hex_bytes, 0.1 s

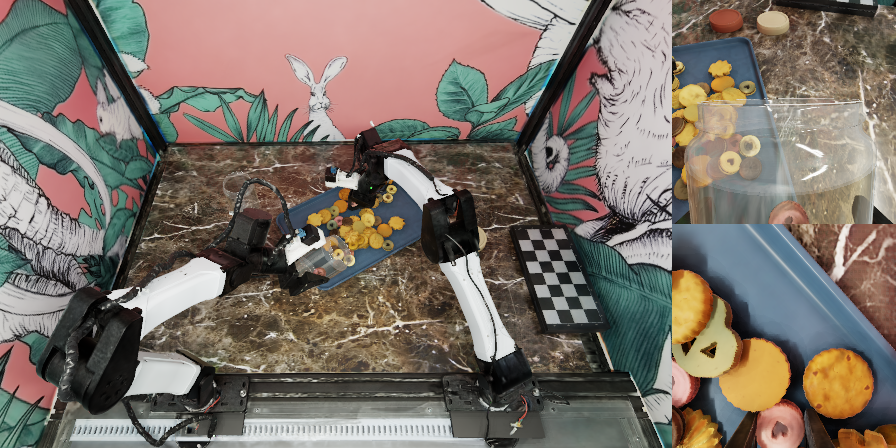R 35 854 638, -39 92 8, 22 0 98, 28. L -51 743 388, 82 53 21, 26 -2 -96, 82. Camera 871, -1 83 55, 100 2 0

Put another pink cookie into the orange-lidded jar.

8038007F5800800800C5E8008008008008008008EC
